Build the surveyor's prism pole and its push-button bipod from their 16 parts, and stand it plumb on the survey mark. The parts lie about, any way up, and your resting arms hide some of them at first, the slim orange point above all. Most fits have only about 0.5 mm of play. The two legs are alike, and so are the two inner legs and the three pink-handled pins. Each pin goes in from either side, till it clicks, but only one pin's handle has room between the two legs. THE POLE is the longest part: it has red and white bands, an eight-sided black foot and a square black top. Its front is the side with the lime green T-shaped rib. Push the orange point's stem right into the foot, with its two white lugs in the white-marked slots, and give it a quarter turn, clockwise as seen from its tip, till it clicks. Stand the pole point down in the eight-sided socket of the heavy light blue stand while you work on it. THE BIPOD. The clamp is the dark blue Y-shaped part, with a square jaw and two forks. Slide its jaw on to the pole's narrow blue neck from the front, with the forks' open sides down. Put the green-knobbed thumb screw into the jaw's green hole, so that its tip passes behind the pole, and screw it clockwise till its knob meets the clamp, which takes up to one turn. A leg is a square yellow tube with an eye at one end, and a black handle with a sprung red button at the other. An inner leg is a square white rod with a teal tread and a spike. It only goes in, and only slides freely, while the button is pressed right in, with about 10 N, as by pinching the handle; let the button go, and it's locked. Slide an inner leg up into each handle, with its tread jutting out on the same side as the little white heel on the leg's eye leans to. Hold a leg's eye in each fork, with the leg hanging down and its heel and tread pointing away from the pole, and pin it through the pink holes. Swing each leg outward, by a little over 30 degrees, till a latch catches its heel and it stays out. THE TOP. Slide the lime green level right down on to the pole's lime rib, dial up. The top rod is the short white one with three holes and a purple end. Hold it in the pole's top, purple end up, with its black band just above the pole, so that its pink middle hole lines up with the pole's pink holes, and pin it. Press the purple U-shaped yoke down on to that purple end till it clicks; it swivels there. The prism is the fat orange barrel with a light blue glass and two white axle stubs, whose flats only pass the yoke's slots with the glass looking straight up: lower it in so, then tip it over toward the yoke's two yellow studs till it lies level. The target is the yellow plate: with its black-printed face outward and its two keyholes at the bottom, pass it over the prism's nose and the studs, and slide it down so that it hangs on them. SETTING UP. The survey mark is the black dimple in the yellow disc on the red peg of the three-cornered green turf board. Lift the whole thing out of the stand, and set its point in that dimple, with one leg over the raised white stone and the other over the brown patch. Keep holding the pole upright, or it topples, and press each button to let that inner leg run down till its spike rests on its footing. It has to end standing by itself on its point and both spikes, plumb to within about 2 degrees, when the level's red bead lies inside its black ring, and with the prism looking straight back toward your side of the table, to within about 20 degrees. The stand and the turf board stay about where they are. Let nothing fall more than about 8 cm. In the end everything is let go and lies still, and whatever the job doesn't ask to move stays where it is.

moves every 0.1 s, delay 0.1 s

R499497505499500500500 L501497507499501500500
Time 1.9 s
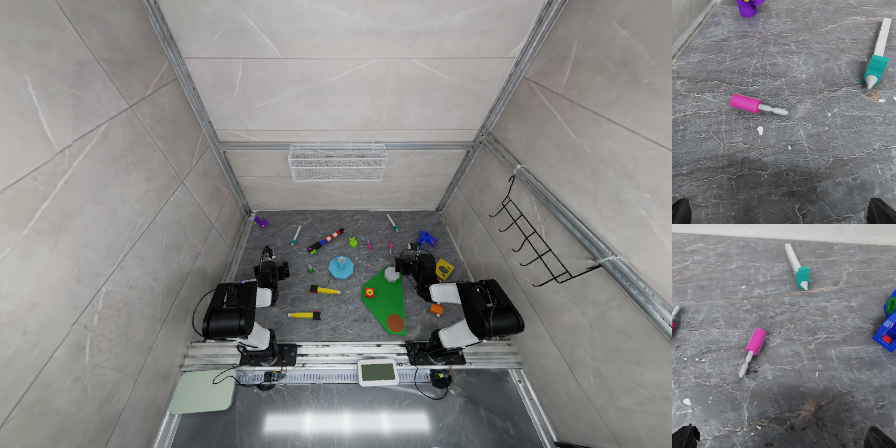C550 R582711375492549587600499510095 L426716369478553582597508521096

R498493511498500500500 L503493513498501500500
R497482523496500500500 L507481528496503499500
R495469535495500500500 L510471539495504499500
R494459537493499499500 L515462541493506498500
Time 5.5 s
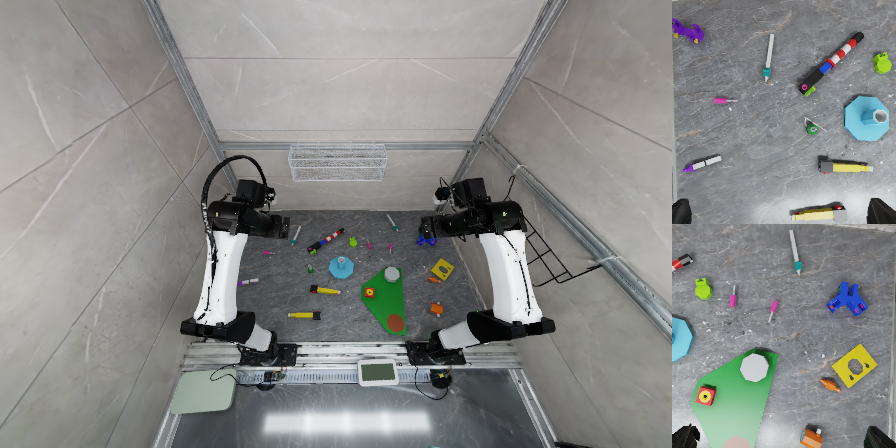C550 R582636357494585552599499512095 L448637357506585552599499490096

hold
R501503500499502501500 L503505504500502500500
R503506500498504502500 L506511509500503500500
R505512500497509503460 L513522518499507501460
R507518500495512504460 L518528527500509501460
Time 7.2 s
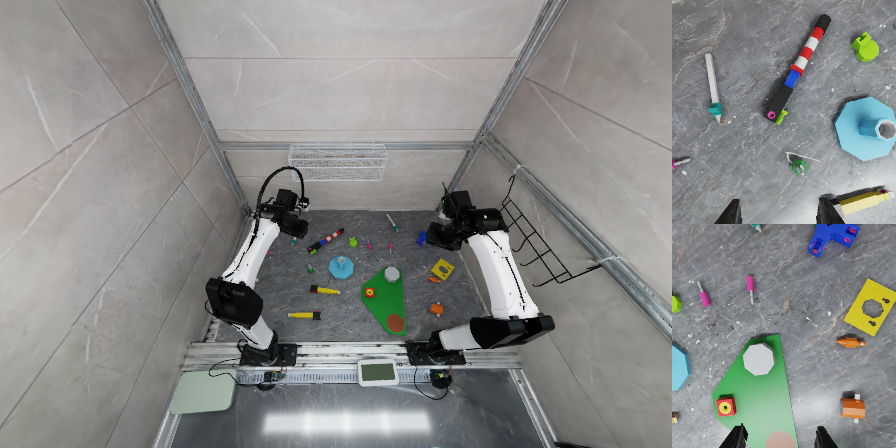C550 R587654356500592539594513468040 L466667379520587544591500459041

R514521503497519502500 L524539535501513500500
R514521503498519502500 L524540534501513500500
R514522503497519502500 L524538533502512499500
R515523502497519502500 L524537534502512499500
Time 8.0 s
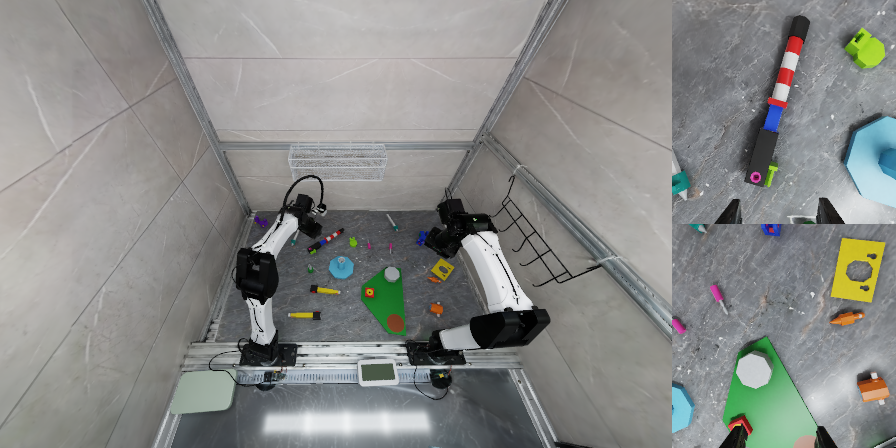C550 R591666355506595530576515437040 L479692397528589536579500438041

R515524502496520500500 L525534534503513498500
R515526502496519500500 L524536531502513498500
R515530501494520500500 L525537530502513498500
R516532501494521500500 L525538530502513498500
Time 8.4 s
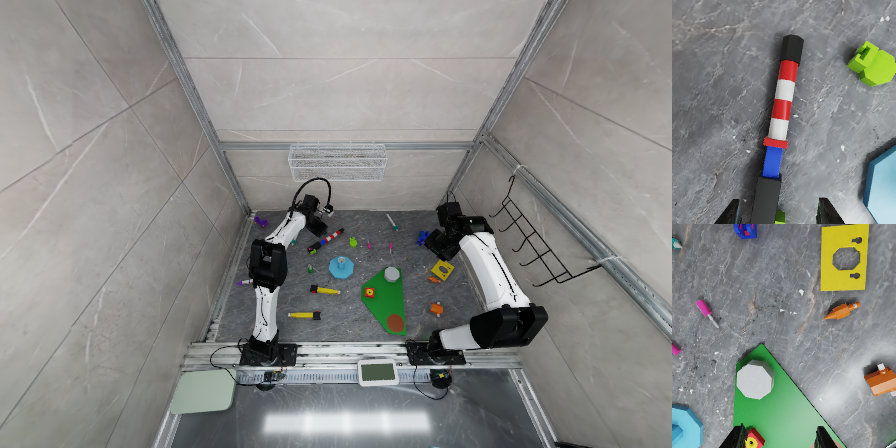C550 R593671355508596527564516425040 L485701406533588534571500430041

R516530501494519500500 L523535526502512498500
R516532500494521500500 L519530521502510498500
R518535500494524499500 L516526516501509499500
R519539499493526499500 L511518511501506499500
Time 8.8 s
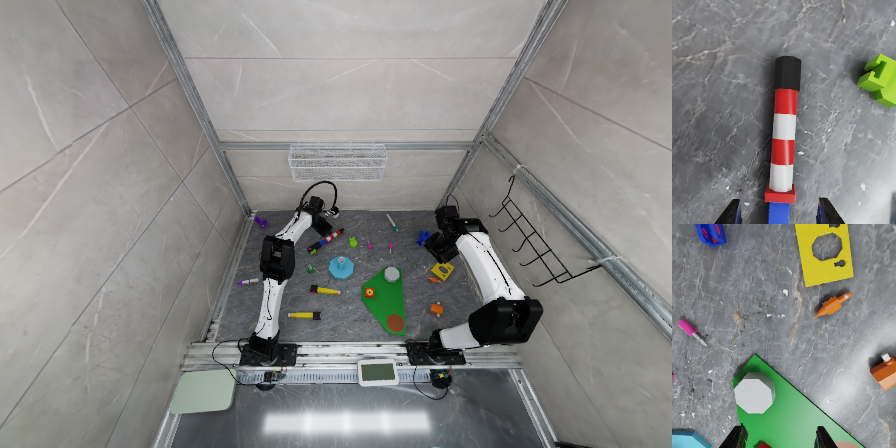C550 R596677356510597523551515415040 L490709412536588532565501424041

R519540499493527499500 L508513507500504499500
R520539498493528499500 L505512501499503499500
R520539498494528498500 L504511501
R520539496493528497500 L503512501
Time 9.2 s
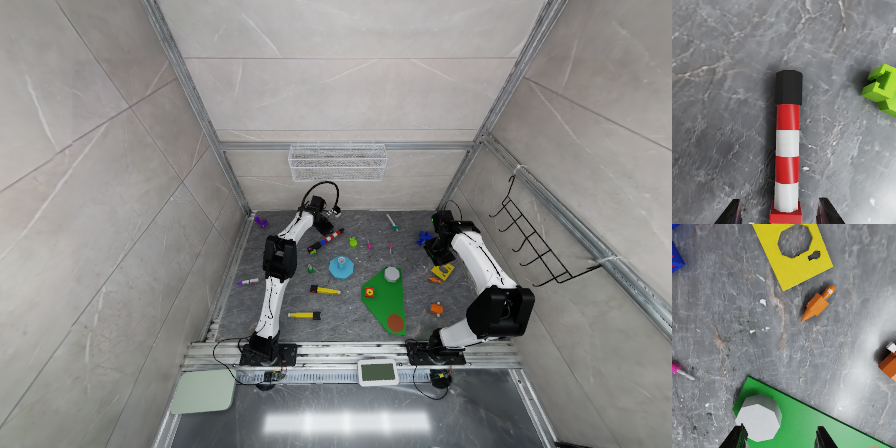C550 R599687356513598515528511405040 L492710415537587533563502422041

R519540495493528497500 L503512501
R519540495493528497500 L503511501
R520540493493528496500 L502508500
R520539492493527496500 L501502501
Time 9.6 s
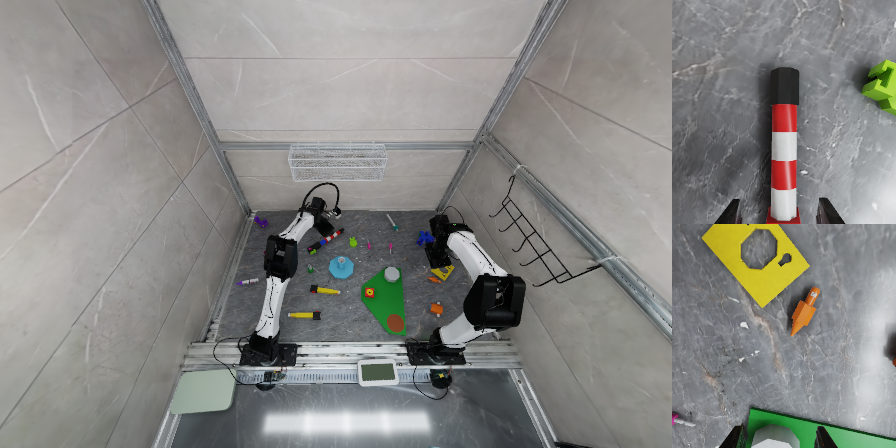C550 R603697357516598507500507400040 L492714414538587530562500421041

R519536491493525495500 L501499501
R517530491493521495500 L500498502
R515527490493518495500 L500498501
R514524489493515496500
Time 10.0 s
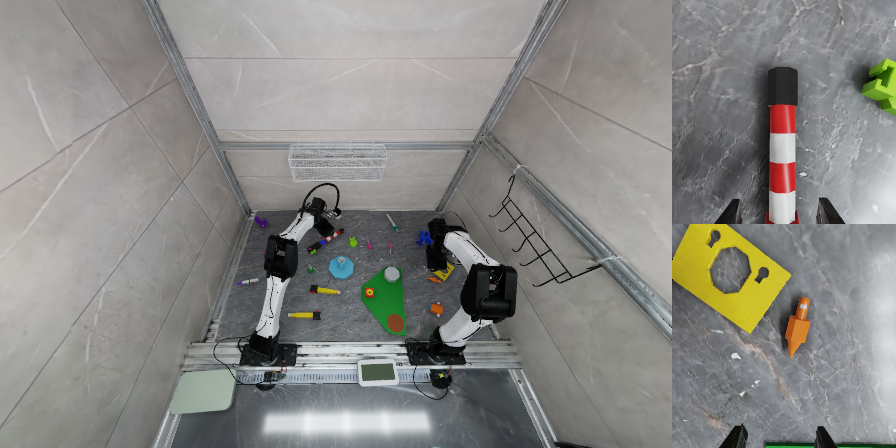C550 R606705358519598502479506402040 L493713414539587530561500421041

R513523487493513496500
R513521485492511496500
R512521485492510496500
R512520485492510496500
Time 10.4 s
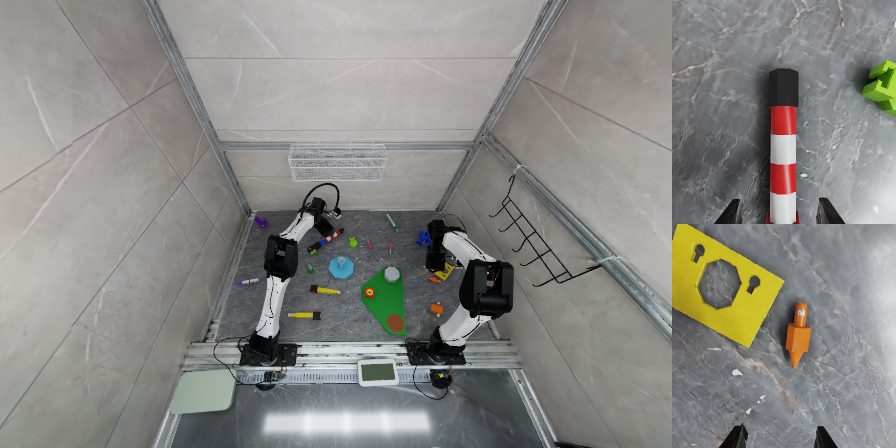C550 R607707359519598500470506405040 L493713415539587531561500421041

R512521484492509496500
R511519484491508496500
R510516484491505496500
R509514485492504497500
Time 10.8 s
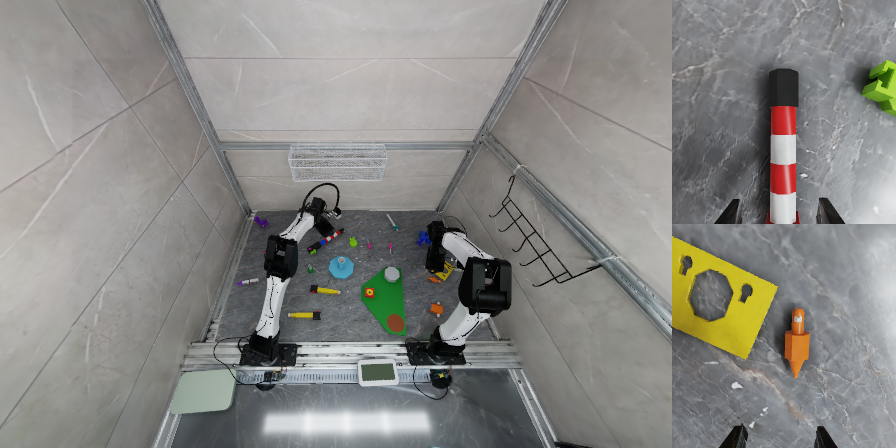C550 R608710358520598498463506407040 L493713415539587531561500421041

R508511485492502497500
R508511485492502497500
R508511484492502497500
R507510485493501498500
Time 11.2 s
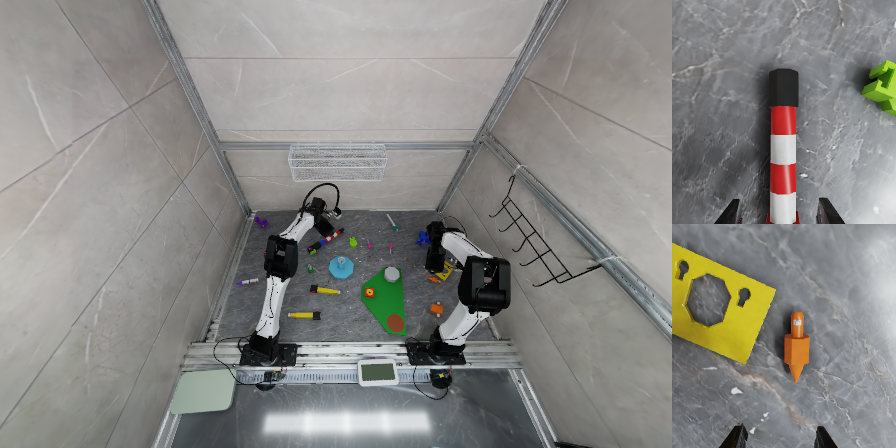C550 R609711358521598497462505408040 L493713415539587531561500421041

R504506488494501498500
R502502493496500499500
R500500496
hold
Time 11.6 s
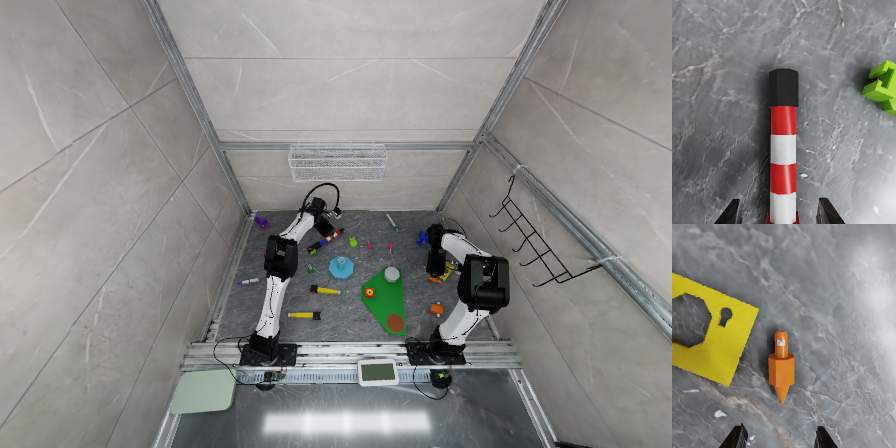C550 R610713355523597491461501408040 L493713415539587531561500421041

hold
hold
hold
R499499502
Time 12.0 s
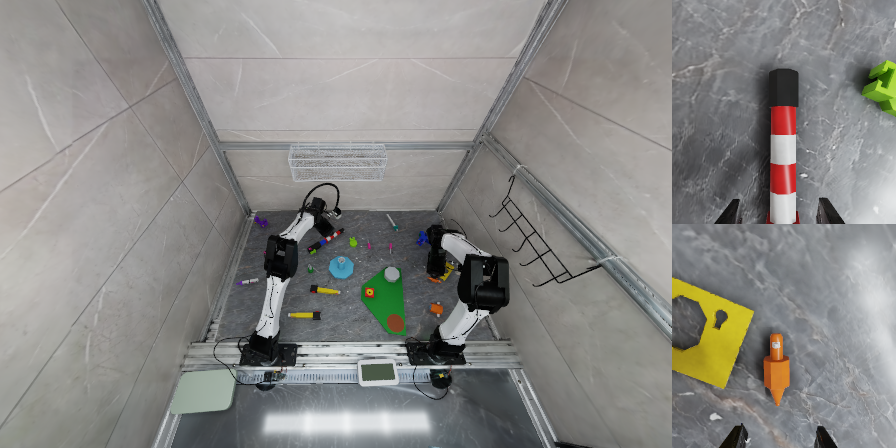C550 R610713354523597490461500408040 L493713415539587530561500421041

R499499502
R499499502
R500499502
hold
hold
R499499502
R500499502
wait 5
R501508500 L502506502
R502516500 L505513504
R504524499 L507521506
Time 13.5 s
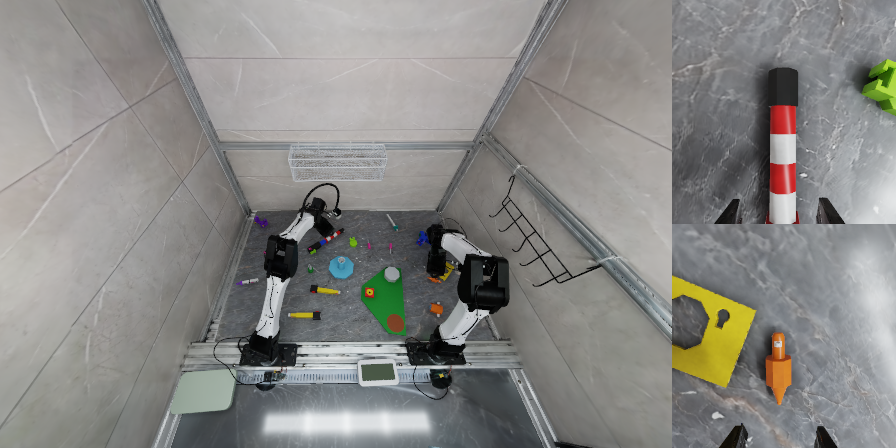C550 R611714355523597491461501408040 L493713415539587531561501421041

R505528497 L509527506
R506527497 L508532506
R505520500 L506534504
R504517501 L504533504
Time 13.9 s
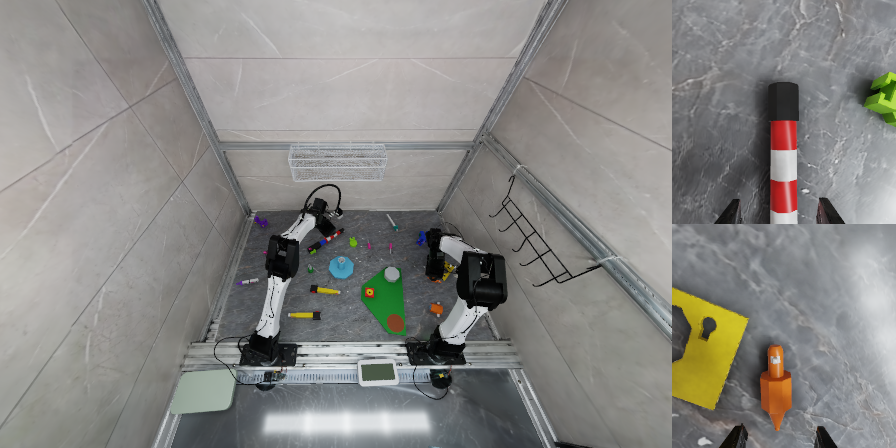C550 R611720354523597490460500408040 L495715416540586532561502421041

R503515500 L504528504
R503516497 L504525505
R503515496500499500500 L504524504
R503515496 L504525504
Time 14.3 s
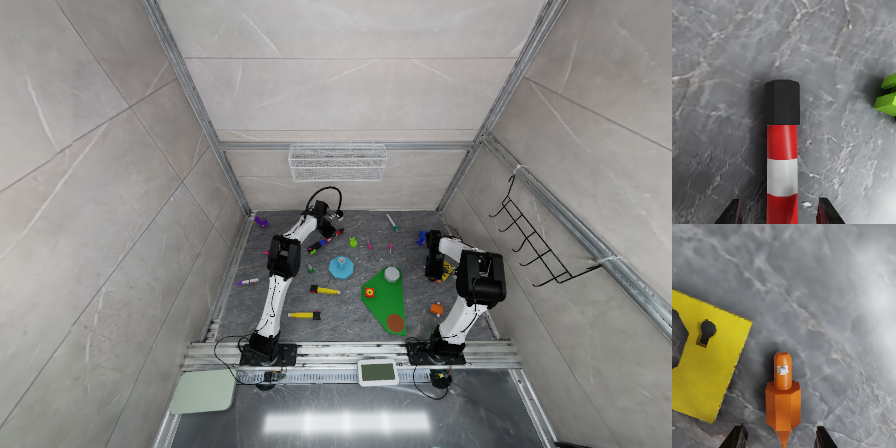C550 R612724355523597491460501408040 L496719417540586532561501421041

R503515497 L503526504
R503513497 L503525504
R502510497 L502521503
R502507496 L502517503
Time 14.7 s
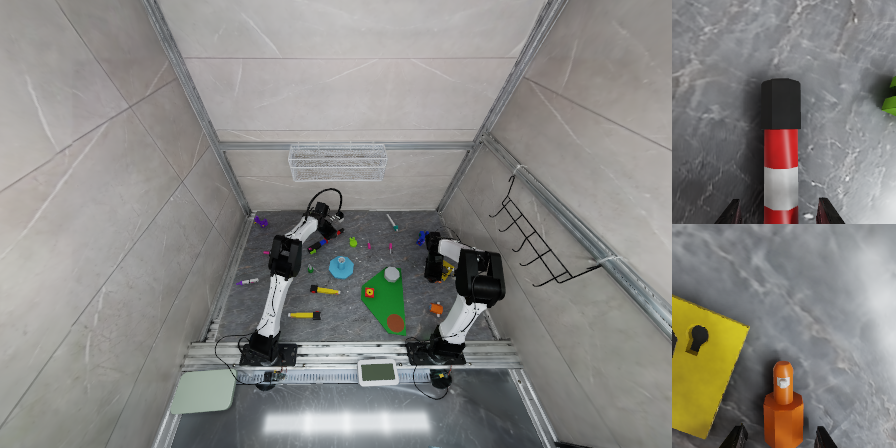C550 R612726355523597491461501408040 L496723417539586531561501421041

R502506496 L502515503
R502506495 L502515503
R501506495 L501516503
R501504496 L501514502
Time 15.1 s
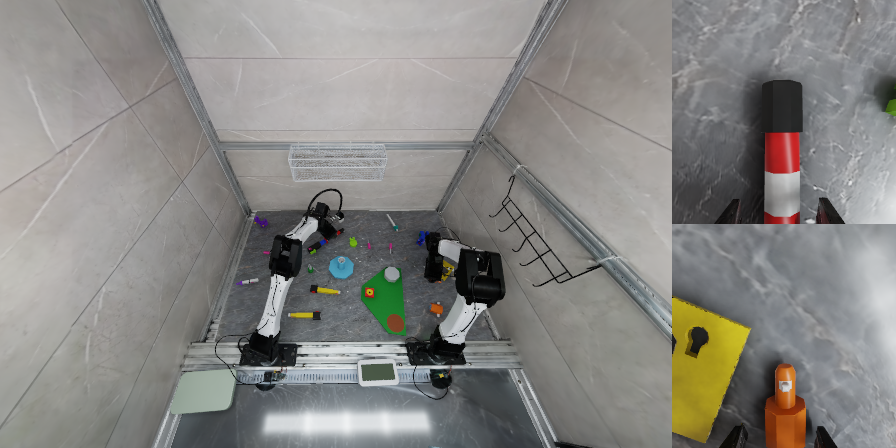C550 R613727354523597491461501408040 L497724418539586531561501421041

R501502498 L500509501
L500502501
L501497502
L501497501
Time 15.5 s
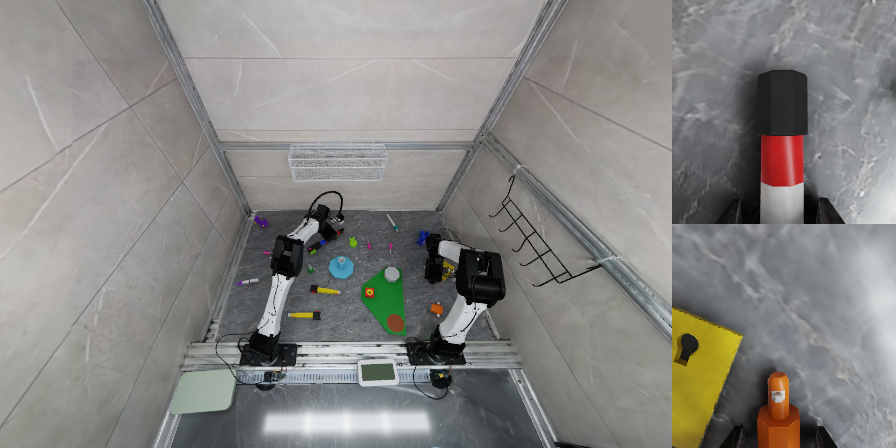C550 R613728354523597491461501408040 L496727418538587530561500421041

L500498500
hold
hold
R500500500500500500460 L500499499500500500460
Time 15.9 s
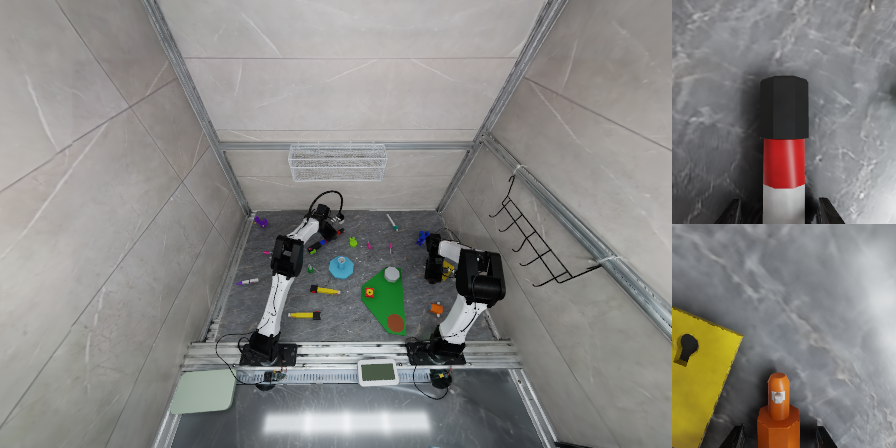C550 R613728354523597491461501408040 L497727418539587531561501421041

R500500500500500500460 L500499499500500500460
R500500500500500500481 L500499499500500500481
R500500500500500500481 L500499499500500500482
R500500500500500500481 L500500499500500500482
R500495500 L499495500
R500490500 L499490500
R499478500 L500477499
R498465500500499500490 L500465498501501500490
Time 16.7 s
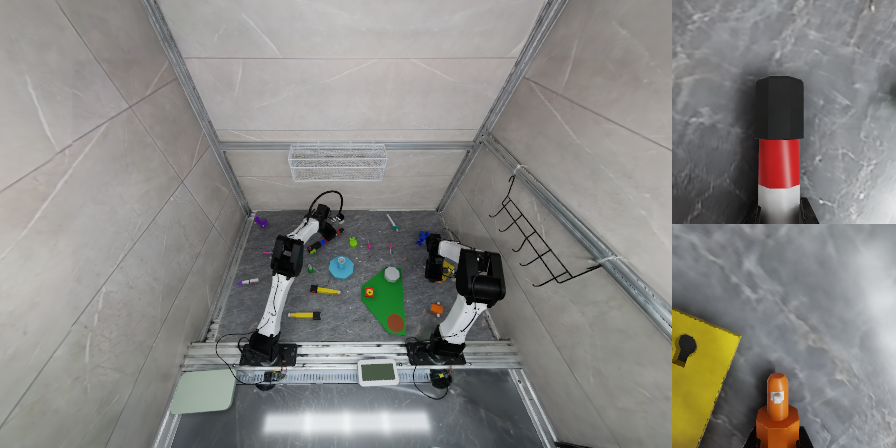C550 R613728353523597490461499408019 L497726418538587530561500421020

R493457502502494499490 L501456496504503498490
R489454502503489498490 L503451494508506496490
R482461498502482497490 L505449488513510494490
R477468496501477496490 L508446486519514492490
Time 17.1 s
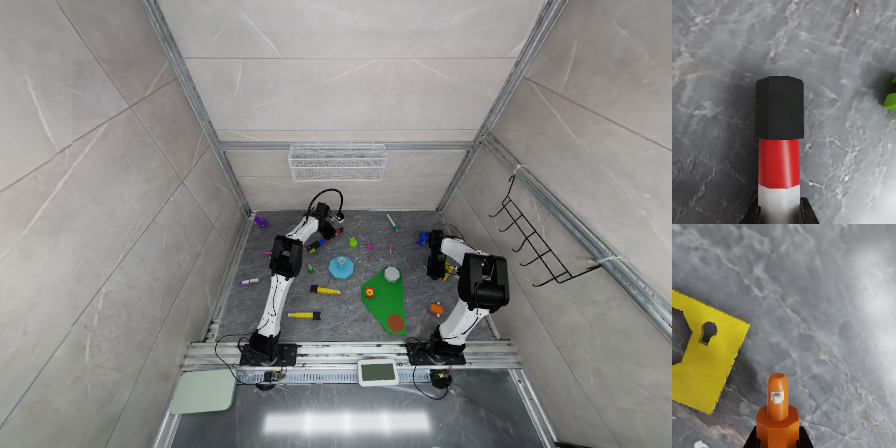C550 R611719353524597492466501406019 L496722415539587530560500420020

R475472496501475495490 L512446488524517490490
R476475493500474495490 L515446492527519489490
R477476492500474494490 L517446494529519488490
R477476492500474494490 L517446494530519488490
